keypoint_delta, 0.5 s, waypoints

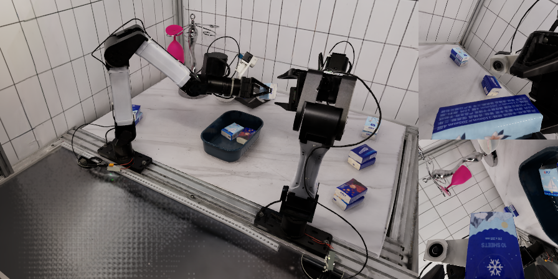R 230 481 918, -66 34 67, -9 85 -52, 75. L 187 497 945, 99 12 -2, 5 -50 -86, 65. Camera 718, 0 59 81, 100 -1 0

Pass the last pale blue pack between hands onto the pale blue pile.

R477511523493497497495504490 L500500500499505509500495491
